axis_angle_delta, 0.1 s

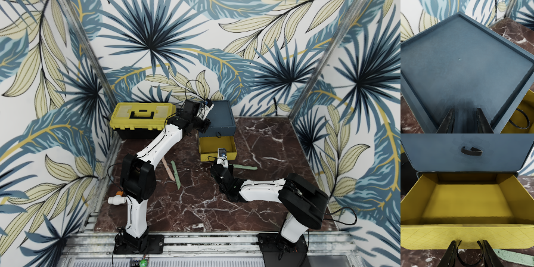R 347 -50 121, 93 4 -36, 5 -100 1, 30. L 496 11 235, 60 -52 -61, -66 -75 0, 26. Camera -105 59 902, 62 -2 -78, -1 -100 1

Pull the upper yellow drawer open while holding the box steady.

right position: -5.4 -0.3 0.0; rotation: -0.19 0.98 -0.09 0.6; gripper: 2.1
left position: -0.5 0.4 -1.9; rotation: 0.52 0.85 0.00 3.9; gripper: 2.7
